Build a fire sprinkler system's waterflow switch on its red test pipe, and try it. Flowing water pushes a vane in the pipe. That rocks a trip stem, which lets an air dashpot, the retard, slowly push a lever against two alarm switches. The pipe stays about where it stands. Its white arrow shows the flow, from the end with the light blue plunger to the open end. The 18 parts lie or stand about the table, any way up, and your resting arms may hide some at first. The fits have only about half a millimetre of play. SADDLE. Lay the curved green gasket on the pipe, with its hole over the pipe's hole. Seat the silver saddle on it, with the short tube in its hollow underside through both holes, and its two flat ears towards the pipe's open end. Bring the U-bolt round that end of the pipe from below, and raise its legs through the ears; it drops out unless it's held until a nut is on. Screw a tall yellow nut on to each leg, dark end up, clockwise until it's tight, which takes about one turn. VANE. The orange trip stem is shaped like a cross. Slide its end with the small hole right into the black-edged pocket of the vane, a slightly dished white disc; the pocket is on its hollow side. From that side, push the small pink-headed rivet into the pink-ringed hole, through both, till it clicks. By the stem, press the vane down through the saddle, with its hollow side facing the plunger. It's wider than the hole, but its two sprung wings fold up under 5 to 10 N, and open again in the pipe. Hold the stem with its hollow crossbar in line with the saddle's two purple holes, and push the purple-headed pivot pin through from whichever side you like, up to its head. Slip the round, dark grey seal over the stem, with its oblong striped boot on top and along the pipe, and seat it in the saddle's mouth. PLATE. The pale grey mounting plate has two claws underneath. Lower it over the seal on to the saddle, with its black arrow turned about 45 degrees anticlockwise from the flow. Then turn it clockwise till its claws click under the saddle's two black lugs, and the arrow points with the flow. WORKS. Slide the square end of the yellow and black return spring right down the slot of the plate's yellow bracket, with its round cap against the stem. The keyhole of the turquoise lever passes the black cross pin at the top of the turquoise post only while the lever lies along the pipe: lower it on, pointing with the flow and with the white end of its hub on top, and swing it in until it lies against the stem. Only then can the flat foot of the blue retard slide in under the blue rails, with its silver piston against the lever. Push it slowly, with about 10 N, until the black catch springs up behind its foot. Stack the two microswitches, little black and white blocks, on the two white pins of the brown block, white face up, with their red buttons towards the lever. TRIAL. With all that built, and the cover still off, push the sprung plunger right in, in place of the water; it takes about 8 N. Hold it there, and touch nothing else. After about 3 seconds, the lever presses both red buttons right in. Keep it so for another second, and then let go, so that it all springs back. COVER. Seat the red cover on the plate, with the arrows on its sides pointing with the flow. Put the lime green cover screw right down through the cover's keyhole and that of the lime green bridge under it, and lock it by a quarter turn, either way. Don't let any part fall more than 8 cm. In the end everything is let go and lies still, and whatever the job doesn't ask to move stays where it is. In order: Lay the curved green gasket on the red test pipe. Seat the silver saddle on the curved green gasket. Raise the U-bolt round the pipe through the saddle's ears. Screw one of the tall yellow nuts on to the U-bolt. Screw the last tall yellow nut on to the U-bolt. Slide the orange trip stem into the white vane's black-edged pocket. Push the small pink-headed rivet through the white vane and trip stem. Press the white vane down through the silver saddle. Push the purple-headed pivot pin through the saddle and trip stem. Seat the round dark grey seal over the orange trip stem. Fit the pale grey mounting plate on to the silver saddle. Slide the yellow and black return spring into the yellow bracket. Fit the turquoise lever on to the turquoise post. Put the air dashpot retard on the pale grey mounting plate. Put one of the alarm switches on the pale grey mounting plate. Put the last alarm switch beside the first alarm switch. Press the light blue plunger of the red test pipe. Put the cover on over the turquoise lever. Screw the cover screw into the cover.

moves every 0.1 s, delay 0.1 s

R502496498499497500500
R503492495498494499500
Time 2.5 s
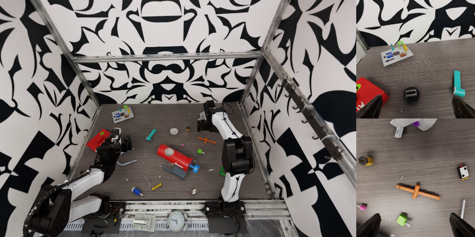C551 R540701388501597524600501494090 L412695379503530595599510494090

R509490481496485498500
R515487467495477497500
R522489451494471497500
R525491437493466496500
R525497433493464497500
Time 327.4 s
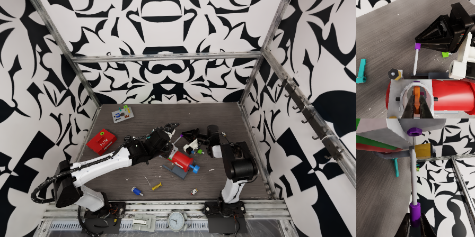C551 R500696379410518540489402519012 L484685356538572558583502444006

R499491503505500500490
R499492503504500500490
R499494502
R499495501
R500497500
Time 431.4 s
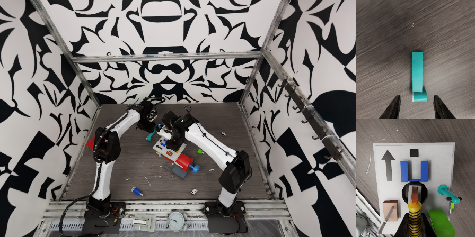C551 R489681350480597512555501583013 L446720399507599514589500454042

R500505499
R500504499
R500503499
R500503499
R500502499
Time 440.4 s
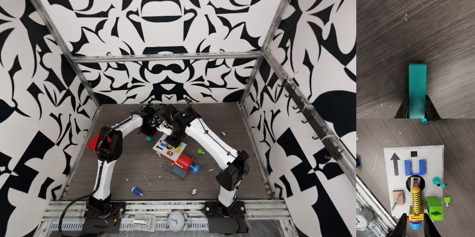C551 R489671350480597511555502583020 L447733399507599514589500454018

L500498504502500500483
L500498504
L500498504
L500498504
L500498503
L499499502
L500499502
L500499502
L500499502
L500499502
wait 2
R499494499502498498500 L501493501
R498488499505495497500 L500487501
R492480497512490494500 L497473497497493496490
R487477494519484490500 L493462491492485493490
R479484489525479486507 L490454477487475489490
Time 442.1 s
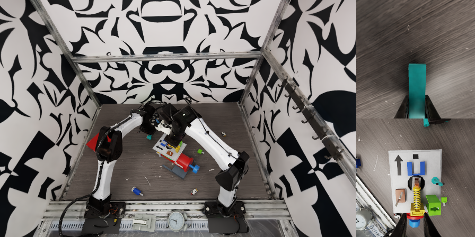C551 R488666348480597516551496586020 L447729401508598516589500455018

R475491488530477483507 L487450465482467486490
R470501490534477482510 L485453452478462484490
R467505492538478483506 L488453446477460483490
R463508495541479485509 L492459442476459484490
R460506496543480488507 L493467438474459484490
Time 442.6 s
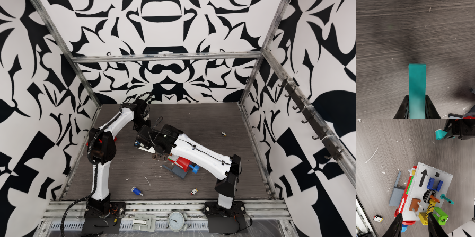C551 R474668337490591540515462591033 L443714391520598504598480494018

R455508498545481491508 L494474437472459485490
R452511498546483493505 L495477437471459486490
R451517501545486494500 L496478439471459487490
R451522504544488495500 L498479440470459487490
R457527510539492496500 L500482441469459488490
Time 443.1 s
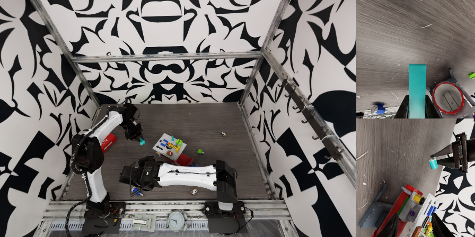C551 R458680329486566573481425564042 L439706370537592489584472546018

R465527514534495498500 L501485443468460488490
R474514516527498502500 L502489444467461489490
R482504515521499504500 L503491446466461490490
R488493511515501505500 L505495449465462490490
R493490508511502504500 L506498453464462490490
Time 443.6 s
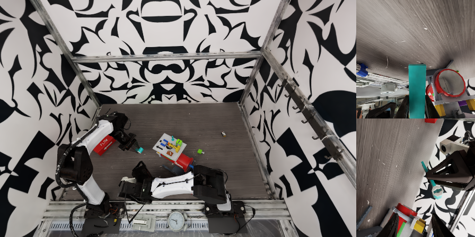C551 R448694331481543588470412537042 L439703350554582480551488585018

R496491506508502503500 L508505461466465490490
R500496505506502501500 L510510469467467491490
R502498504505503500500 L511510480474474492490
R503499504505503499500 L510508488480480493490
R502499503504503499500 L507501494487487495490
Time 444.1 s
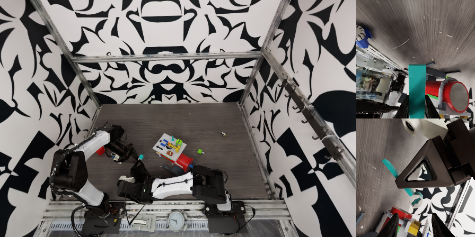C551 R446691332479538590473409532042 L441708338567570476516518597018

R501501502503502499500 L505498494491491496490
L503497493492494496490
L502497491493495497490
L502497489493496497490
L502498489493497497490
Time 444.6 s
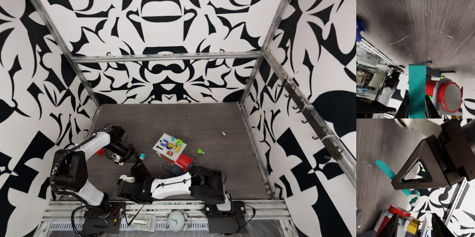C551 R446691333482535592473408529042 L442709339570568478510521597018

L501497491494498498490
L501495494496498498490
L500496495497499499490
L500497495
L500499497
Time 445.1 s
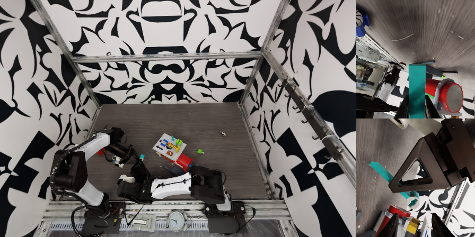C551 R446691333482535592473408529042 L443708337573565477508526596018

hold
hold
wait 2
R500502503499499501500
R499504507
R499505511
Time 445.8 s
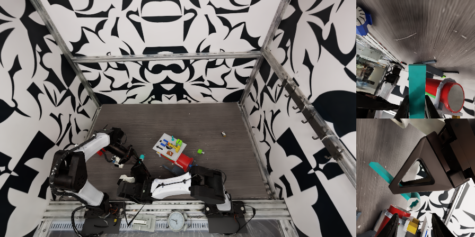C551 R446692333482535592473408529042 L443707336573564476508527596018

R496504512498500502500
R496503512498500503500
R496503511
R495502510499499502500
R495503510
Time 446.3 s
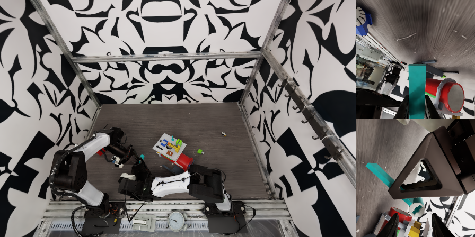C551 R446693336482535592474408530042 L443707336573564476508527596018

R496504510
R496505510
R496503508
R497502506
R497501504
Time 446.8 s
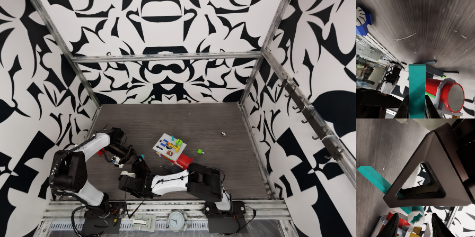C551 R446694339482535592474408530042 L443707336573564476508527596018

R498501503
R498501503
R498501503
R499501502
R499501501499499501460
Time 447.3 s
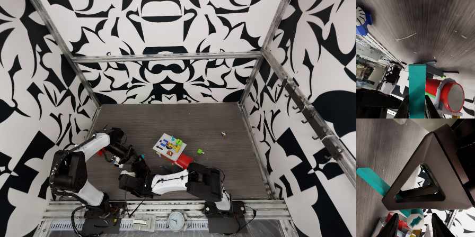C551 R445694339481535592474408530042 L443707336573564476508527596018

R499501500499499501460
R499499500499500501479
R500499500499501502480
R500499500499501502480
R500499500500501502480
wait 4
L501499501500500499514
L501499501500500499514
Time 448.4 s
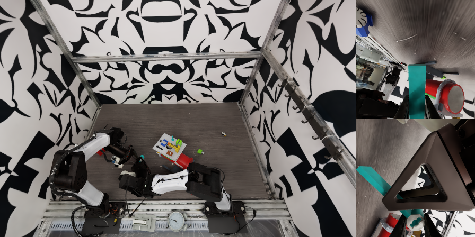C551 R445695339480536591474408530021 L442708336572565476508527596018

L501499500500500499512
hold
hold
hold
L496498501
L492495502
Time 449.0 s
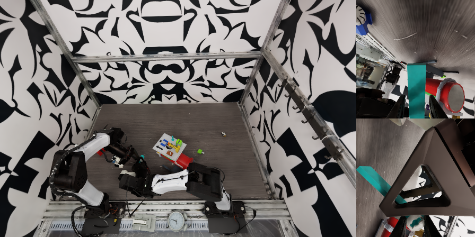C551 R445695339480536591477408532021 L443707336573564476508527596031

L488491504
L485487504
L481483503
L476480502
L473483503503505507500
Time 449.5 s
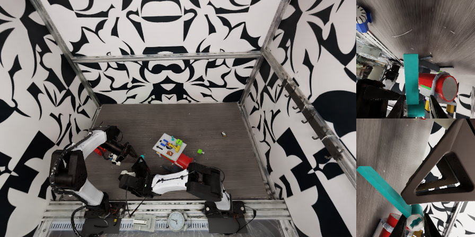C551 R445695339480536591475408531021 L439703339574563479507525597031

L471488503508509512500
R498493501498501502490 L460495510516514520510
R497486503496502504490 L447499518521517526510
R497471511490506510490 L434503528524519532516
R499461519483510515490 L427507532525520535511
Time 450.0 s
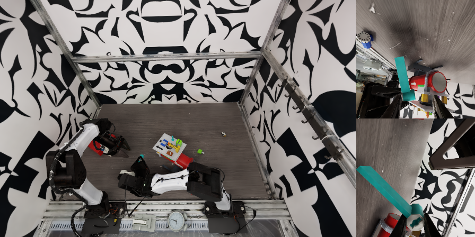C551 R444693340481537591476408532021 L426699347562577486514507599042

R509457529476515520490 L424512534522520538515
R520460533471518523490 L422515537522519539510
R533473531467520522490 L421514543521518541515
R541482526465521521490 L420513547522517543510
R545489519465523521490 L419511551521515545507
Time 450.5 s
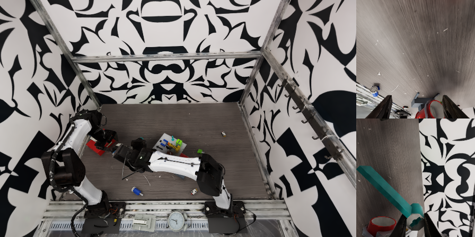C551 R447671356486553584514417554021 L400703361526597501535490593067

R546494514465524521490 L417510553520513547500
R547500508465526520490 L423511550517510548500
R548504503464528520490 L429512546515508548500
R549506497465529519490 L445508535511505540500
R549506492465531519490 L458501527510503533500
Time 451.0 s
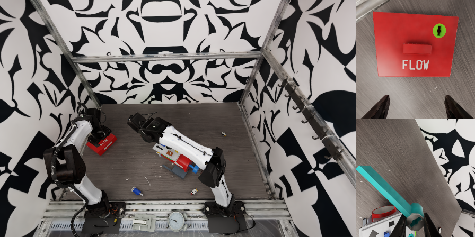C551 R465662369492575566556449565021 L376709375481596518553495585071

R548509485466532519490 L472494521509501523500
R546512480467533519490 L481492515507500516500
R540519473468532517490 L485491511505499512500
R533520470471531516490 L488492508504499509500
R522517470477525514490 L490493506503499508500
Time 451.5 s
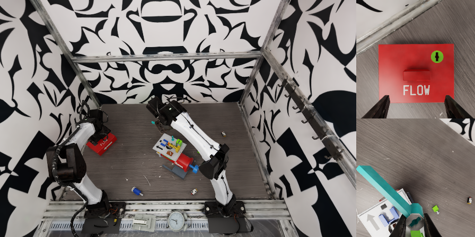C551 R483665370495591541588485545021 L369710380465591524556499583071

R515512470483519512490 L491493506503499508500
R508501476490512509490 L492494505503499506500
R503493482494507508490 L494496503502499504500
R501491488497504506490 L496498501
R502492489497503505490 L498499499
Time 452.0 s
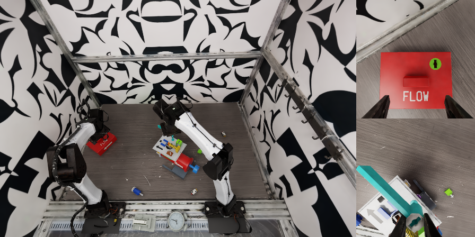C551 R487671365494596527596497529021 L367709382460588526555501583071

R503492490498502504490
R503492490498501504490
R504492491498501503490
R503495493
R503499496
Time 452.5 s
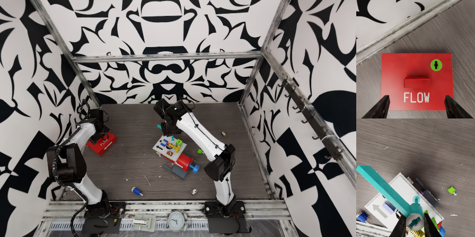C551 R487669363491596526596502528021 L367709382459587526555501583071

R502502498
R501502499
hold
hold
hold
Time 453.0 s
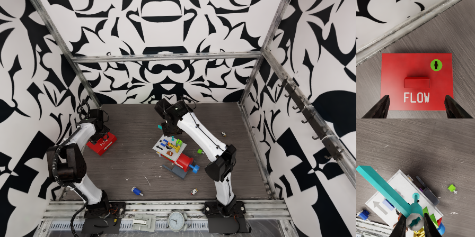C551 R488669362491596525596502527021 L367709382459587526555501583071

hold
R499502501
R499503501
R500503501
R500504501
R499503502
R499502503
R498501503
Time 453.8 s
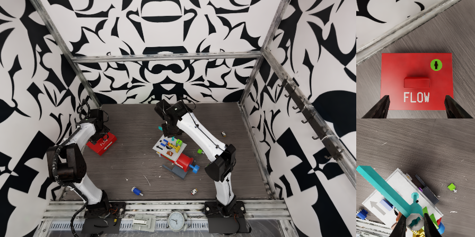C551 R488670362492597523596502527021 L367709382459587526555501583071

R499501503
R499500503
R499499503
R499498502
R500498502
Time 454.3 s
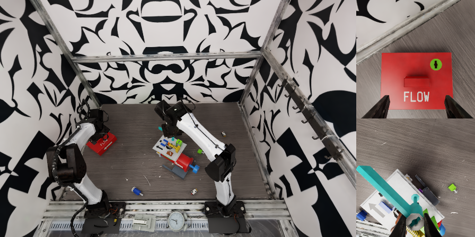C551 R488672362492597523596501527021 L367708382459587526555501583071

R500497501
R500496501
R500496501
R500497501
hold
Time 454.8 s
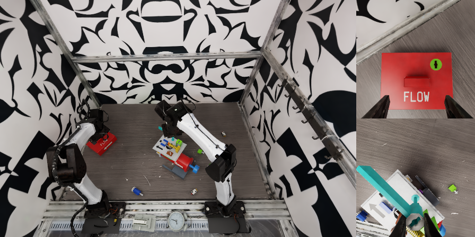C551 R488671362491597524596502527021 L367708382459587526555501583071

hold
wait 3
R500502500
R500502500
R500503500
hold
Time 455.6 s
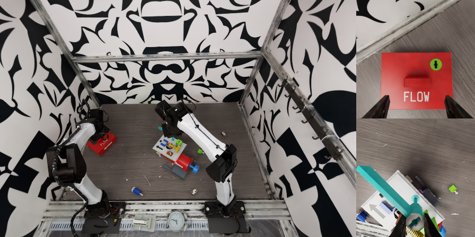C551 R488671362491597524596502527021 L367708382459587526555501583071

R500501500
R500501500
hold
R500501500
R500501500
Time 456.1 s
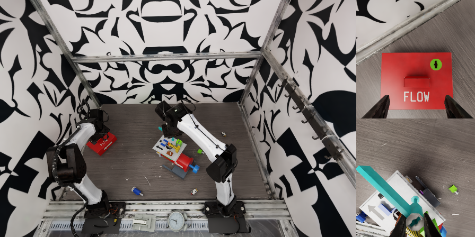C551 R488673362491597524596502527021 L367708382459587526555501583071

hold
R500500500
R500501499
hold
R500501499
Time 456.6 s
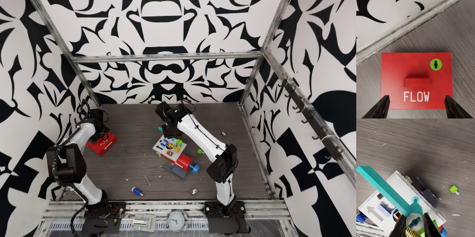C551 R488673362491597525596502527021 L367708382459587526555501583071

R500501500
R500502500
hold
hold
hold
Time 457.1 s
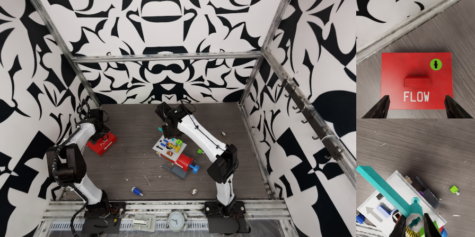C551 R488674362491597524596502527021 L367708382459587526555501583071

hold
R500501499
R500504499
R500506500
R500507500
R500507500
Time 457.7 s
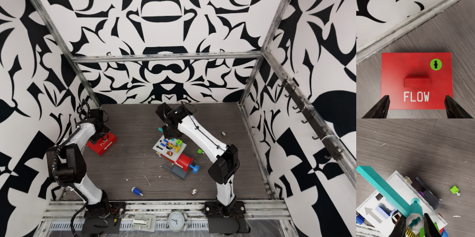C551 R488675362491596525596502527021 L367708382459587526555501583071

R499506500
R499506499
R498506499
R498506499
R498505499
